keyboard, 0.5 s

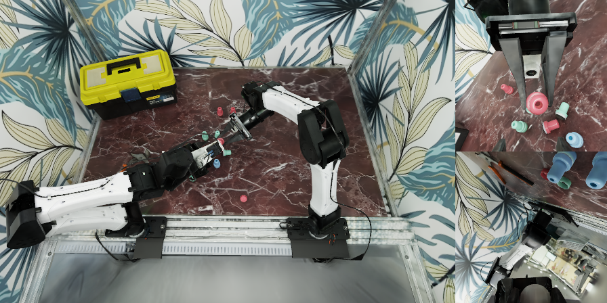R -33 723 418, -81 37 -45, 59 52 -62, 24. L -75 690 368, 51 43 74, 53 52 -67, 37. Camera 879, -2 89 46, 100 2 0

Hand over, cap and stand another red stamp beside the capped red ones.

R> a5 r7 w2 k1 e1 x24 L> d3 r3 w3 i1 e1
